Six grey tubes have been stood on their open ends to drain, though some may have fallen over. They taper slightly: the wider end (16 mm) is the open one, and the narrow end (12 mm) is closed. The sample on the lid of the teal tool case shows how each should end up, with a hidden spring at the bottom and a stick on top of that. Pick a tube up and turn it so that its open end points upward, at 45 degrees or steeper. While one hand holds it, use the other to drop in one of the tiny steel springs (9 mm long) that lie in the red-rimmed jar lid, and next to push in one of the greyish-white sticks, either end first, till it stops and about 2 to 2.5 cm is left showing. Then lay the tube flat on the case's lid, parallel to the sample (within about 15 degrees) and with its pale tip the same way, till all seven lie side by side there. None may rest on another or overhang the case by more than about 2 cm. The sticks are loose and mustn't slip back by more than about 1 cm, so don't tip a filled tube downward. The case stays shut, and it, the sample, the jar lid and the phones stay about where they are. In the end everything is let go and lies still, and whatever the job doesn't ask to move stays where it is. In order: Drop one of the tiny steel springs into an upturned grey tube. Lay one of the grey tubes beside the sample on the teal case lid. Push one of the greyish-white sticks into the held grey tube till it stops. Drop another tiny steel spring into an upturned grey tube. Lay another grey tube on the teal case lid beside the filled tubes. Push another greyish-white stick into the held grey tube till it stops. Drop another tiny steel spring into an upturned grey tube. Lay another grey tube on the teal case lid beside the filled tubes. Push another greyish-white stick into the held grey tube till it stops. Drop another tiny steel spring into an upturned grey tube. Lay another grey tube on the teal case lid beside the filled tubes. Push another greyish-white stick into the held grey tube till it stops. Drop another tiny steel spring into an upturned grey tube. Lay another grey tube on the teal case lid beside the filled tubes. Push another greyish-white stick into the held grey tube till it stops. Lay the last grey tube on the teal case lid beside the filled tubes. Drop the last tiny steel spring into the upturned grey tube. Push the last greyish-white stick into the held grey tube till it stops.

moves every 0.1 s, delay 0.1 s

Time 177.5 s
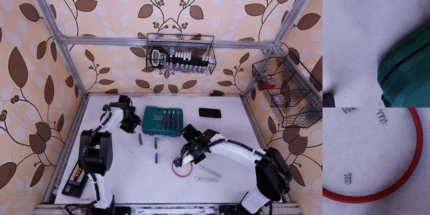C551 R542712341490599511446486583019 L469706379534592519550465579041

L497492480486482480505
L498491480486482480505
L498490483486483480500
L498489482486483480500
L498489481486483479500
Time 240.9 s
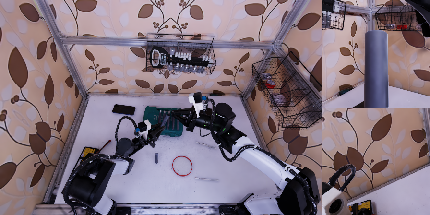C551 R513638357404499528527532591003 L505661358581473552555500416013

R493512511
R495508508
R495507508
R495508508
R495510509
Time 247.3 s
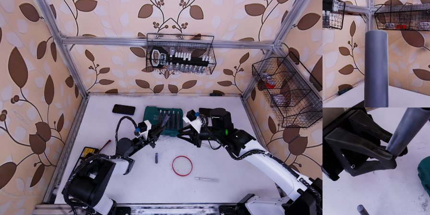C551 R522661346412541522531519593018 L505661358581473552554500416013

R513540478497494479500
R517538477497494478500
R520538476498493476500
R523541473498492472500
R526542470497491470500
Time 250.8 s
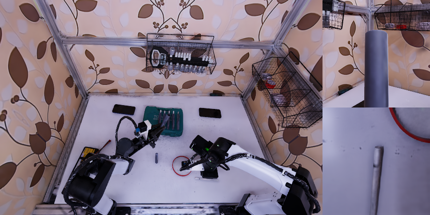C551 R556702318501600499504501600023 L505661358581473552554500416013

hold
R496514501500501500500
R493528501
R490539503501503501500
R486539506502504502500
R484533510503504504500
R483526511504504505500
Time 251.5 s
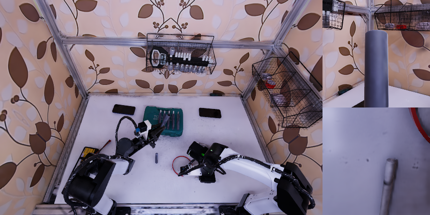C551 R557713315505600496504504600023 L505661358581473552554500416013

R484521511504504505500
R486515509504503504500
R489513508503503504500
R492511506502502503500
R494511505502502503500
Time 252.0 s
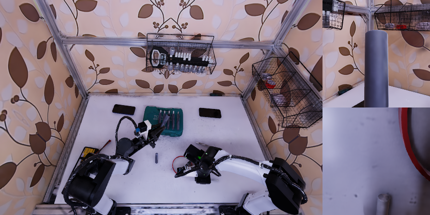C551 R554720317503600498505502600023 L505661358581473552554500416013

R494510505502502502500
R494510505502502502500
R495510505501502502500
R495510504501502502500
R495507504501502502500
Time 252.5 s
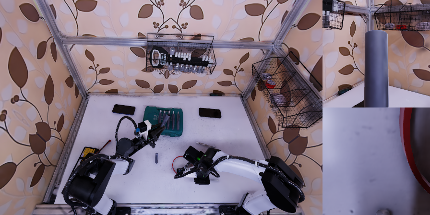C551 R553724317502600498505502600023 L505661358581473552554500416013

R495504504501502502500
R495503504501502502500
R496502504
R496502503
R497502503
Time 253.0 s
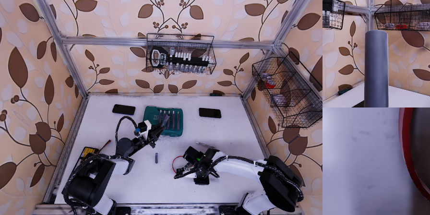C551 R553725317502600499505501600023 L505661358581473552554500416013

R497502502
R498501502
hold
hold
hold
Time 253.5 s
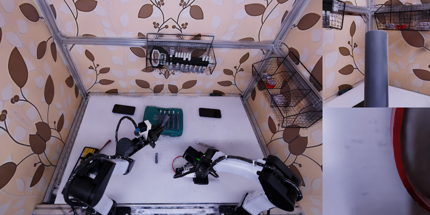C551 R552725318501600499506501600023 L505661358581473552554500416013

R500500500500500500478
R500500500500500500478
R500500500500500500492
R500500500500500500494
R500500500500500500494
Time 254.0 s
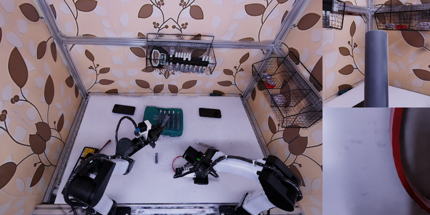C551 R552725318501600499506501600008 L505661358581473552554500416013

R500500500500500500494
R500491500
R500483500
R494469504501503506494
R487456510504506512494
R480446516506509519494
R478444517507511522494
R478446516506512523494
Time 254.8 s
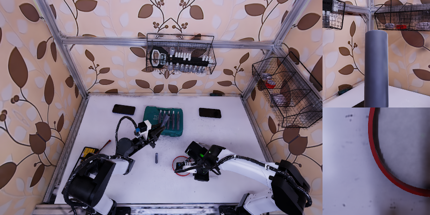C551 R549715321490599503512498599008 L505661358581473552554500416013

R478447515506512524494
R477445517506512525494
R476442518507513526494
R475438521508513527494
R474435522509513528494
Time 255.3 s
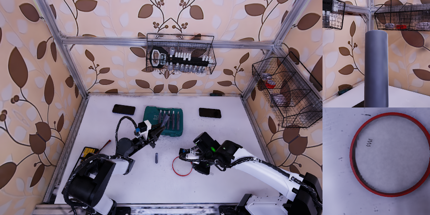C551 R544701325469594511527498596008 L505661358581473552554500416013

R475433524510512529494
R476431524510512529494
R477428525511512530494
R478425525511512530494
R479422526512512531494
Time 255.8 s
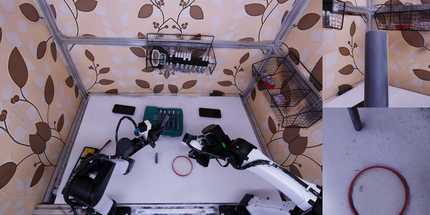C551 R536681332444579525544503590008 L505661358581473552554500416013

R481420526512512531494
R483417526513512532494
R485415526513512532494
R489430520512509525494
R491427520512509526494
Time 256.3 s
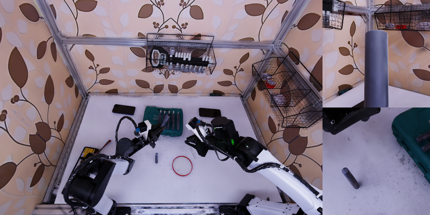C551 R531663340429559539556512582008 L505661358581473552554500416013

R492423520512510527494
R493413523513511530494
R495424518513509525494
R498423519514509526494
R500423520513511527494
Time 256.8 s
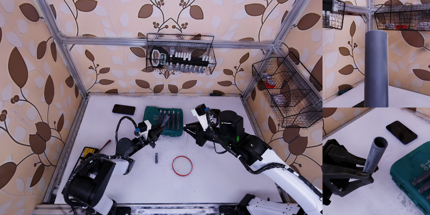C551 R527646346422539550560522577008 L505661358581473552554500416013

R501414523514512530494
R502425518513510524494
R504424518513511525494
R506424519513512526494
R503420525513512527494
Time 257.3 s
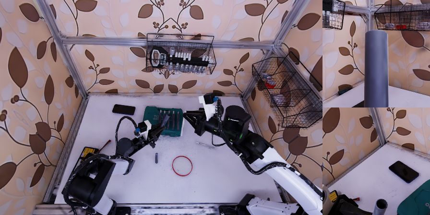C551 R526632351421519558561531573008 L505661358581473552554500416013

R500417528513511527494
R493429531512508521494
R490444529510506515494
R494458521509505511494
R498473514508504508494
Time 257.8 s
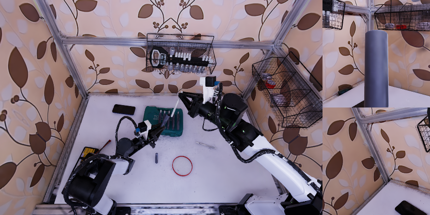C551 R520616364424500566560540569008 L505661358581473552554500416013

R501480509508504508494
R503479506508503508494
R504486504508503507494
R505492503507503505494
R505494502506503505494
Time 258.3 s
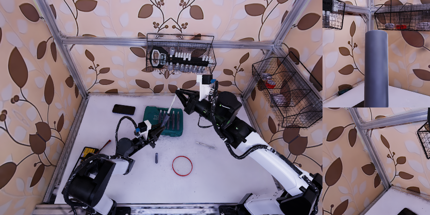C551 R518617367425497566560541569008 L505661358581473552554500416013

R506488501506503505494
R507484500507503506494
R507484499508503506494
R508486499507503506494
R508487498507503505494
